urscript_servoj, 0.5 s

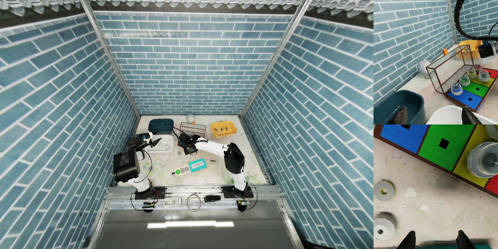R joints 53 118 95 -56 10 36, 283 26 74, 24 4 -97, 27 -96 3, 45. L joints 22 96 31 68 77 12, 356 269 192, 57 -82 1, -79 -56 -26, 57. Camera -107 61 891, 63 -1 -77, -1 -100 1
servoj([0.9310, 2.0602, 1.6554, -0.9835, 0.1802, 0.6315]) # right
rq_move(132) # right
servoj([0.3779, 1.6797, 0.5462, 1.1781, 1.3371, 0.2165]) # left
rq_move(98) # left

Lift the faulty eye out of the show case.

servoj([0.8242, 1.8779, 1.4240, -0.6691, 0.2410, 0.4516]) # right
rq_move(139) # right
